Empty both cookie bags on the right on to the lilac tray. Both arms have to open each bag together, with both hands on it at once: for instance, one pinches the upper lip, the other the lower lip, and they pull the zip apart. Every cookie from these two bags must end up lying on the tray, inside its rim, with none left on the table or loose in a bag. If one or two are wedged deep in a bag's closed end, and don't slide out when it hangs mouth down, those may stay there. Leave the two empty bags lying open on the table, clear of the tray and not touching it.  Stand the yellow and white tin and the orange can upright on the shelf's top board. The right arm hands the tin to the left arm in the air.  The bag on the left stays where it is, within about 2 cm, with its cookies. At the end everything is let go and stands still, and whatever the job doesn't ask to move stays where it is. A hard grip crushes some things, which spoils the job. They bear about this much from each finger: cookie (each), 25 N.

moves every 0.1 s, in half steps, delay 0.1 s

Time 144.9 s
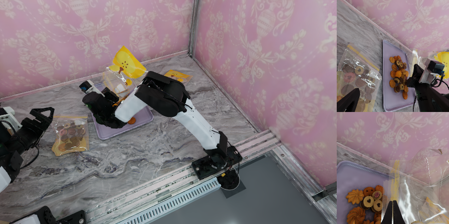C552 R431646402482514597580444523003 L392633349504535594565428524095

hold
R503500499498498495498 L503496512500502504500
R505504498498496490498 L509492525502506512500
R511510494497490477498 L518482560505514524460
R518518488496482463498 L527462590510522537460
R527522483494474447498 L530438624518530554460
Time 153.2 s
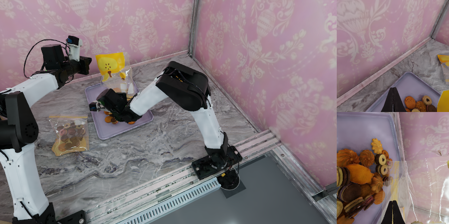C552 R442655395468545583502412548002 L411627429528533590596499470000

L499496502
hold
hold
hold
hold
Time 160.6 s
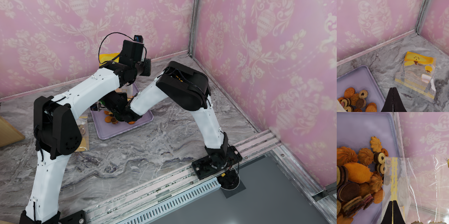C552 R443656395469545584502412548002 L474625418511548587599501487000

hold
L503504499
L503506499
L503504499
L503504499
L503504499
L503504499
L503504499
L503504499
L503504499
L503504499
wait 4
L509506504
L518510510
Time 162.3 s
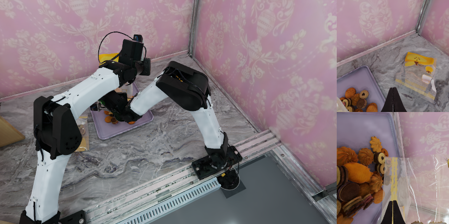C552 R443656395469545584502412548003 L473624418510548587599501487000

L377502519
L233488525
R500492500509490478498 L385472509
R513476510523486456498 L589430506517494501500
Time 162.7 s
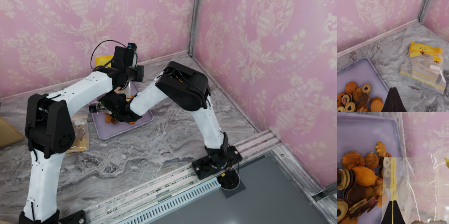C552 R439657392462548579497414550003 L464633417516555582598497482000

R540478534520518485498 L622446511519486511500
R532490527502530516498 L604490490507494509500
R520492515496526524498 L531526478492494509500
R515494511496518520498 L463508506495486507500
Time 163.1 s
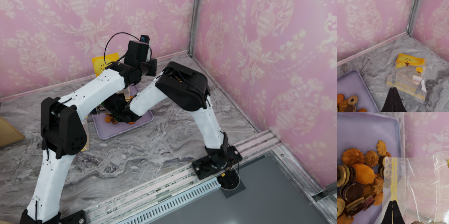C552 R441656394466546582494412547002 L482625417518547586598499480000

R512496507500512511498 L447496517500484504500
R512496507500508504498 L467488510502490501500
R512496507502508501498 L492486503
R512498507503506499498 L505486498
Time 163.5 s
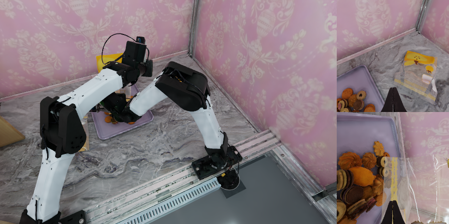C552 R441656394466545582502413549002 L475627419510549586599502487000

R512498507503506499498 L508486497
R509498504 L507492499
R506500502 L505494498
L503494499
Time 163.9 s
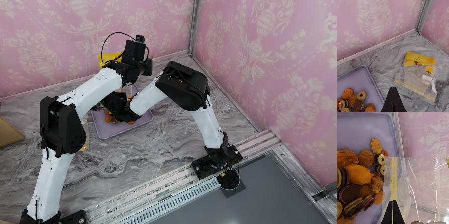C552 R442656395468544584504412548002 L475626419510549587599501488000

L503496499
hold
L503498499
L503498499
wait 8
R501492498507488479498
R500484500516478459498
R501484498514480462498
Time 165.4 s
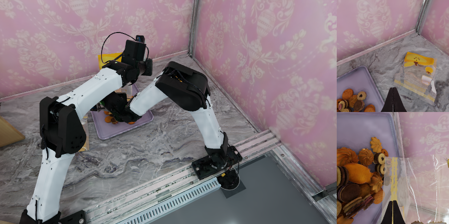C552 R443656395469544584499411546002 L475626419510549587599501488000

R501486498509486473498
R500492500490512524498 L362494508
R498496499472534571498 L222490518
R498496499488514528498 L379482509
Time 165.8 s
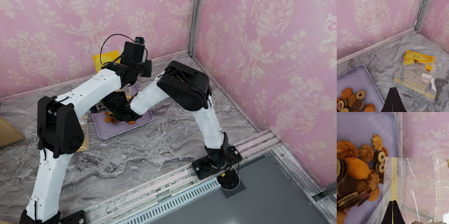C552 R443655395468545583493411545003 L470630418513552585599500485000

R505492504513488469500 L593450512515494500500
R538488534525502461500 L618474514514484513500
R533490529520502467500 L592522498502488512500
R515494511511500481500 L516568487486490513500
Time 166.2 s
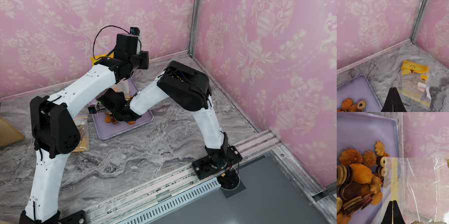C552 R442655394466545582490411544002 L478618419519542589598497481000

R505494504507498488500 L451556514486482512500
R502494501488518532498 L301540532490482509500
R502494501472540575498 L182532536492488508500
R500494500488516532498 L366518512496494505500
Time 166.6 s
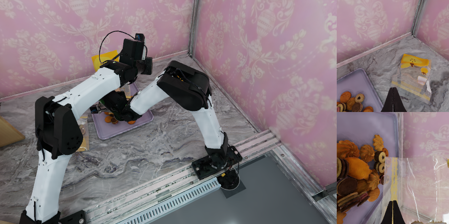C552 R442655395467545583491411545003 L470627418514549586599499484000

R509488508516494472500 L607464498510496502500
R540478543519518486500 L636472504512490512500
R532480538505528513500 L606510491502494512500
R513486514497522523500 L525546482489494511500
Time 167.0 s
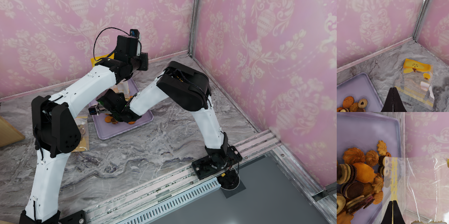C552 R442655394466546582491412546002 L477620419517544588598498483000

R505488504496514520500 L464534508492486508500
R501490503496508514498 L456522516496486505500
R499490502498504510498 L476520509496492505500
R497490501499504508498 L499518502
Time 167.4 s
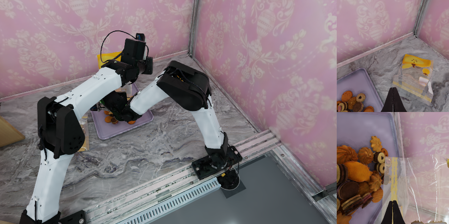C552 R443655395469545584500412547002 L475623419511547588599501487000

R497492501499502506498 L510514498
R497492501 L510502498
R497494501 L506490501
R497494501 L504486500
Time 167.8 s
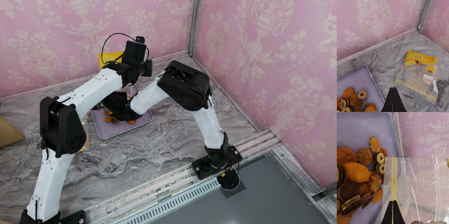C552 R443654395469545584502412548002 L474627419509549586599502488000

R497496501 L504490500
L504496500
L504498500
L504498500
L504498500
L504498500
L503498499
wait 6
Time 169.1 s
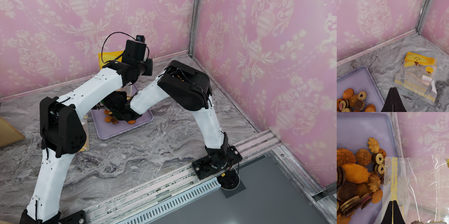C552 R443654395469544584503412548002 L475626419510548587599502488000

hold
hold
hold
L498494488
L497486477
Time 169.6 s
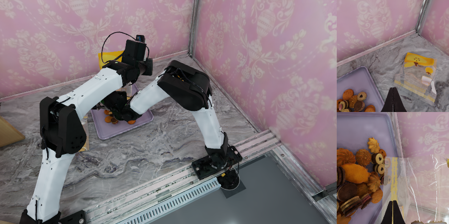C552 R443654395469544584503412548002 L475626419510548587599502488000

L491464450
L486424426
L461388414511498489536
L438374412516496483536
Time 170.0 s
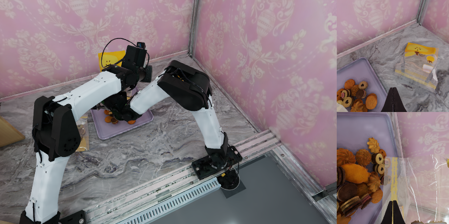C552 R443654395469544584503412548002 L474629411510554584599504486006

L397398425514494478523
L370426444514494473500
L342454456510492472500
L338464461509494469500
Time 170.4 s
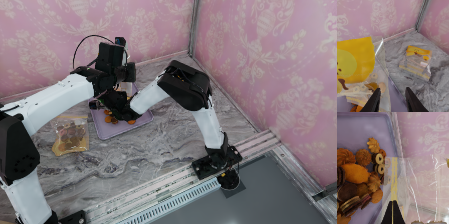C552 R443654395469544584503412548002 L458617398512549586599496488036

L351460458512498468500
L360454455514502467500
L371456451515504465500
L378462450513506464500
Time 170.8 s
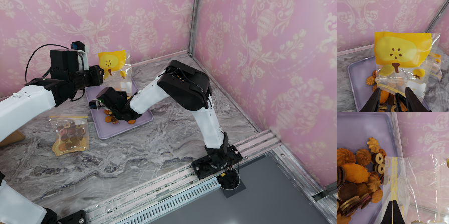C552 R443654395469544584503412548002 L429615391512546588598482495036

R503496503496502500498 L412480447508506456500
R507494505490506502498 L440496446507508449500
R513486510473512506498 L481516442503508438500
R524482515459518509498 L503528442502508429500
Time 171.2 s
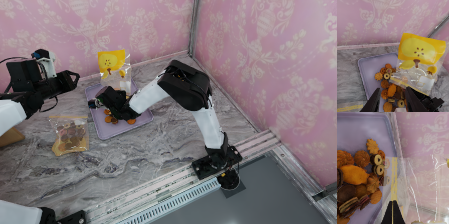C552 R442652396469545584504413549002 L411616383519541589592462498036

R534476521445524511498 L514528443502504425500
R542480518434526513498 L513522445503502421500
R546496509425526512498 L514514456503500421500
R549514497420526509498 L515510465503500421500
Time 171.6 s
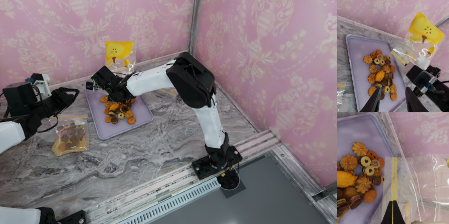C552 R443642403473558577520425563003 L412628373532537587572431502036

R545530482416524512498 L529510493502500425500
R536542472414522513498 L541514516497500425500
R528562464413520515498 L558522547492500427500
R522572459411518514498 L571528563488502427500
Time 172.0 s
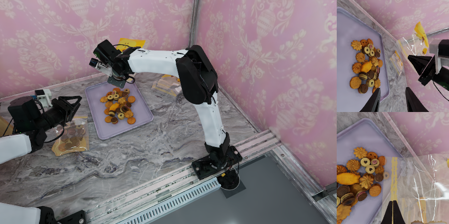C552 R447635407471574560538451578003 L416635372542526587542410507036

R519574456416516514498 L575526574487502429500
R512564457420516514498 L569518584489498430500
R509556458434512511498 L559502586493496436500
R506550461447508508498 L552498581494494439500
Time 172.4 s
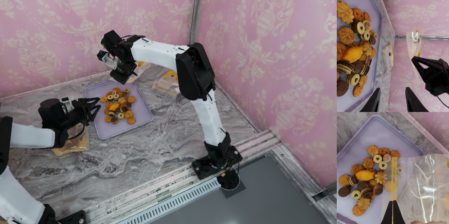C552 R449637407466586538550482585003 L429646381553522582510402519036

R506548461461504501498 L535490561496494453500
R503544467470502498498 L522488546499494462500
R503542473476502494498 L507482529501494477500
R505540478479500493498 L498484521502494486500
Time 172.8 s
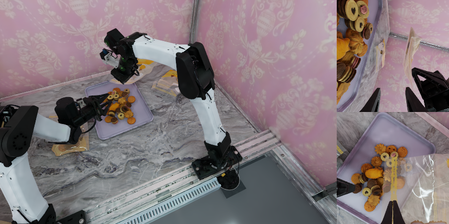C552 R449638405463589529552494585002 L436648389556513582488404524036

R504540480481500494498 L496488514501494492500
R505536483485500494498 L497492512
R507524488489500495498 L497494512
R507514494494500498498 L498496510
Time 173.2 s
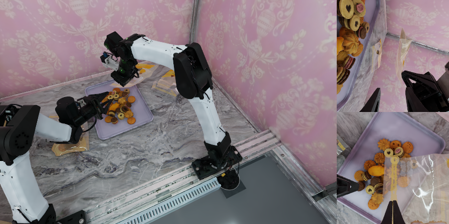C552 R449642402465591522552499585002 L436647390555511583483404524036

R505508498 L497496507
R503506499 L498500506
R503508499
R503506499
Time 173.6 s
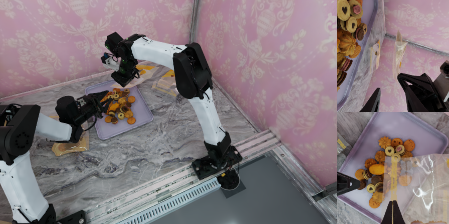C552 R450643402465591521552501585002 L436646391554510584482404523036

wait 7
R498498504
R498498504
hold
hold
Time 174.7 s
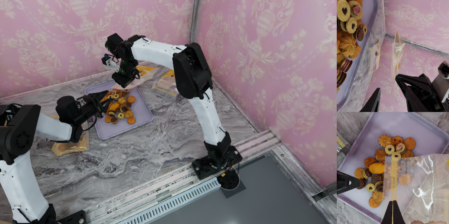C552 R450644402466592520552501585002 L436646392554510584482404523036

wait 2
L505502504
L509502510
L518502525
L524506534
L519508528
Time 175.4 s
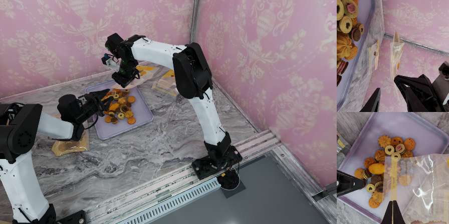C552 R450644402466592521552501585003 L438645394555508583482404521036

L517512522
L511514520493498501500
L512512523
L510512517
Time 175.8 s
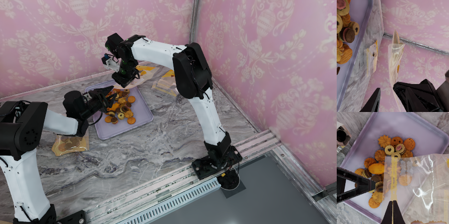C552 R450644402466592521552501585003 L441645398555508583483404521036

L509512515
L507514514
L509514515
L508512512
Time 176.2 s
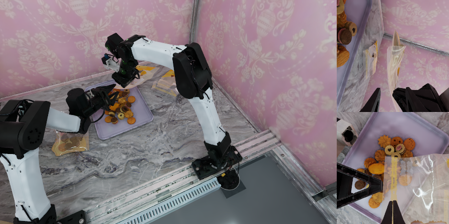C552 R450644402466592521552501585003 L443645401555509583483404522036

L507512509
L505510509
L503510508
L500510504
